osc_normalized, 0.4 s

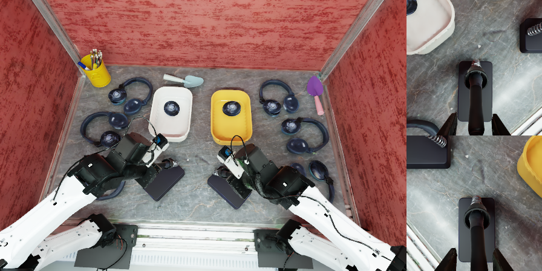R 178 -115 168, 30 36 -88, 76 -65 -1, 33. L 200 137 180, 36 -31 -88, -65 -76 0, 35. Camera -26 -18 901, 43 0 -90, 3 -100 1

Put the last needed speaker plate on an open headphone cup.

[-0.008, -0.050, 0.428, 0.086, -0.072, -0.066, 0.24, 0.000, -0.002, -0.091, 0.016, 0.037, 0.000, 0.24]
